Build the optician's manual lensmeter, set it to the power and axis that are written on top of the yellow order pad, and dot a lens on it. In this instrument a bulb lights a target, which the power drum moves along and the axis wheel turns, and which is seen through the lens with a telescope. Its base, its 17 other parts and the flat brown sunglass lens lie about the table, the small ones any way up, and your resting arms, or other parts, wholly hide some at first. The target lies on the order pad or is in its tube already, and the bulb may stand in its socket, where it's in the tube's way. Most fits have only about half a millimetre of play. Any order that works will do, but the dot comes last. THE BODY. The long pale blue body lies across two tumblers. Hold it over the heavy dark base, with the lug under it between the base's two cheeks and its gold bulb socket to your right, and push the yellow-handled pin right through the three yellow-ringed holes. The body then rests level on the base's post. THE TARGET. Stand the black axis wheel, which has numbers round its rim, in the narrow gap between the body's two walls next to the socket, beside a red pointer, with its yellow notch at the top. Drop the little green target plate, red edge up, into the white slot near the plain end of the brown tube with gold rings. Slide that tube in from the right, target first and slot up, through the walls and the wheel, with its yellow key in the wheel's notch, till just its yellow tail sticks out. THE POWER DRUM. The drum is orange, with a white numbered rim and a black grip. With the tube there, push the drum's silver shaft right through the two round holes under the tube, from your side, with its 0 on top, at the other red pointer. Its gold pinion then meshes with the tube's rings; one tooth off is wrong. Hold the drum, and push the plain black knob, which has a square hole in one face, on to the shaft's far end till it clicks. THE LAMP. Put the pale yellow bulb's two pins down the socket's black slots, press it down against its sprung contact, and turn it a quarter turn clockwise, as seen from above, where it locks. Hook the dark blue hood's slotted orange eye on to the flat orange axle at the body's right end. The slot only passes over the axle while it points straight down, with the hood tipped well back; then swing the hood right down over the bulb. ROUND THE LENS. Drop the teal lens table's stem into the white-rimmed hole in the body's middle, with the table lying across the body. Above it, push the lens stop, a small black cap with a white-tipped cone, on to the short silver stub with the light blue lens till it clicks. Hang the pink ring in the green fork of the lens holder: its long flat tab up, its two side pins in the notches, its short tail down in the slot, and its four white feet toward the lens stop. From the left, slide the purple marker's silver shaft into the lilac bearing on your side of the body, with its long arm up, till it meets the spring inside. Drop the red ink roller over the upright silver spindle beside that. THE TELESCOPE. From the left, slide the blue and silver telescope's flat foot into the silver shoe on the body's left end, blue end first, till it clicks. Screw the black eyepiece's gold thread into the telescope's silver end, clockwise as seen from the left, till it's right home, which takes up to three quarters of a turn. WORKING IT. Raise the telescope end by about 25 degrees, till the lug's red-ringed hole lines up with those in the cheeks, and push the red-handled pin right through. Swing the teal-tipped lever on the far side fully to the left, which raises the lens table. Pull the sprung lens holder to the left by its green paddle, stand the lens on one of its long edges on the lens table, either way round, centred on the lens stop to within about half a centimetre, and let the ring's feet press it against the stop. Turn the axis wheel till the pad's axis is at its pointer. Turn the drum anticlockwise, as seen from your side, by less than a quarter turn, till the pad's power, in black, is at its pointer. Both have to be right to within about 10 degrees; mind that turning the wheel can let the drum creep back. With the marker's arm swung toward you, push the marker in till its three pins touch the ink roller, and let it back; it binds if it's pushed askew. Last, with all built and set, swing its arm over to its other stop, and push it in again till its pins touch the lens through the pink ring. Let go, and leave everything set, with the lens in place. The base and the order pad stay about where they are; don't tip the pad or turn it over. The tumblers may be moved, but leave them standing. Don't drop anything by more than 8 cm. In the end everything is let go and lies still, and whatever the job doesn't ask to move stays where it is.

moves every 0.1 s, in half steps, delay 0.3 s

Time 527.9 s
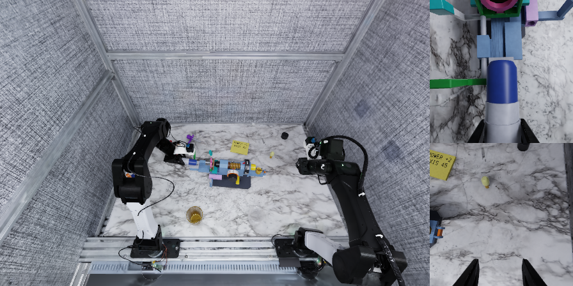C550 R597667358497582558600499506042 L465684373549587498489503401033

R419530503496392516500
R414530500502392522500
R411530498511392531500
R408528499517394536500
